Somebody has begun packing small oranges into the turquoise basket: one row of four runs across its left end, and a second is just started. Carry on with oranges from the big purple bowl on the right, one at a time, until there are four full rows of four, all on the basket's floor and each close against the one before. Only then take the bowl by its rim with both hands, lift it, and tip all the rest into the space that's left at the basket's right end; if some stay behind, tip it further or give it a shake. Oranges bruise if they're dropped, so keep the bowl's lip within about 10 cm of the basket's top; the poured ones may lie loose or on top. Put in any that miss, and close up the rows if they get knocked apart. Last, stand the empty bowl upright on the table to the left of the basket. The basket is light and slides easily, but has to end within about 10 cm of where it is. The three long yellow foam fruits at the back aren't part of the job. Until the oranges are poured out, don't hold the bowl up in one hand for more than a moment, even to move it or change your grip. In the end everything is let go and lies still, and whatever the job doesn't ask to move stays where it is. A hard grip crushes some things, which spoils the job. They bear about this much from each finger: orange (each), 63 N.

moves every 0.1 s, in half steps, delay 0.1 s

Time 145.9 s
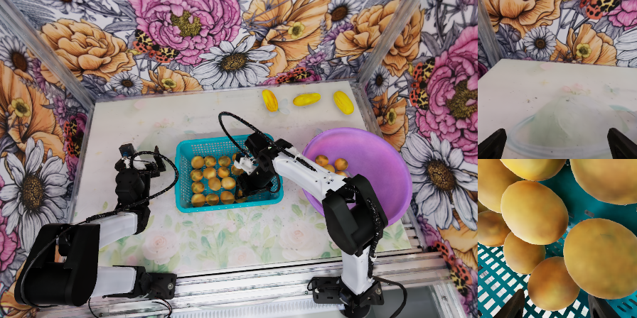C565 R499695310455585473577553536060 L414678342479523595598499522093

R539330509501540492500
R550306500501552490500
R587322484499562486500
R622350473495568482500
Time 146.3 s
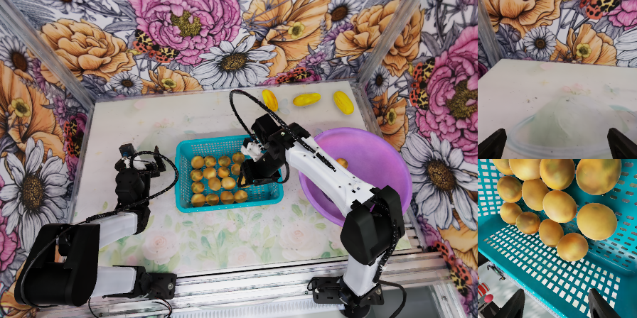C565 R503670312451586483583551522060 L414678342479523595598499522093

R657406461491566479500
R674446454489562479500
R680482449489558479500
R678494453491556481500
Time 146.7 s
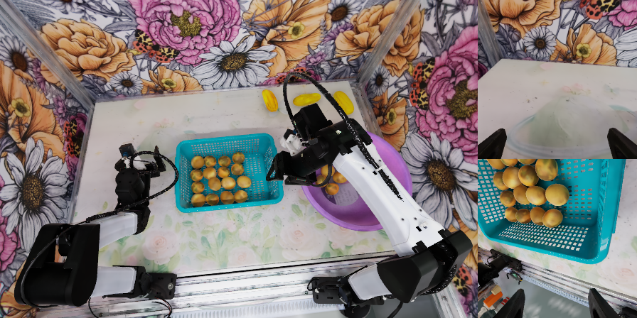C565 R529658307454589494589545492060 L414678342479523595598499522093

R674496452495552484500
R672494452497550484500
R670496450499546482500
R668498448497542482500
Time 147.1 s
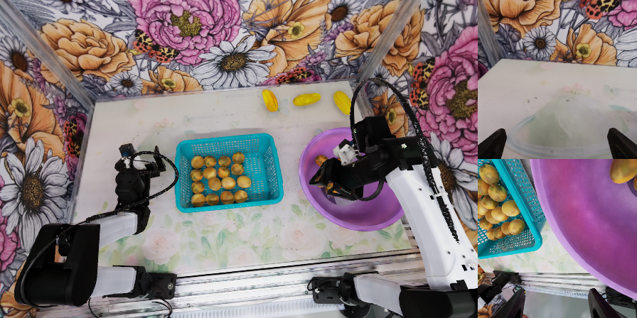C565 R557657303460591506584540463060 L414678342479523595598499522093

R666500446495540482500
R665502444495536484500
R661512442493534483500
R657520441493534483500
